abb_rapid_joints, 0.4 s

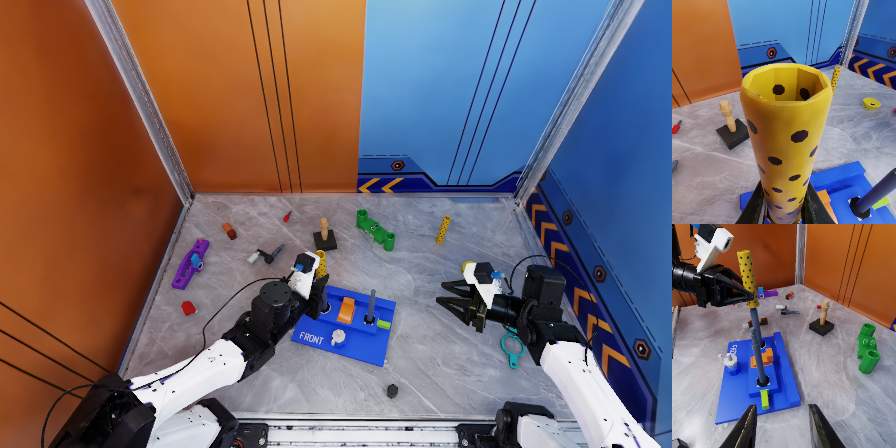R joints -6 55 30 -10 -65 -31, 247 -180 203, 45 86 -25, 88 -47 -1, 34. L joints -36 66 25 25 -5 -2, 302 94 186, 83 -50 -25, -52 -85 1, 25. Camera -135 49 872, 66 1 -75, 1 -100 -1
T_ROB_R: MoveAbsJ [-6.2,54.7,30.1,-10.4,-65.2,-31.0], vmax, fine, tool0;
T_ROB_R: g_MoveTo 34.1;
T_ROB_L: MoveAbsJ [-36.1,65.6,25.4,25.5,-5.4,-2.3], vmax, fine, tool0;
T_ROB_L: g_MoveTo 24.6;

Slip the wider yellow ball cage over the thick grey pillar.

T_ROB_R: g_MoveTo 33.5;
T_ROB_L: MoveAbsJ [-36.1,67.8,23.5,30.0,-5.5,-2.3], vmax, fine, tool0;
T_ROB_L: g_MoveTo 0.0;
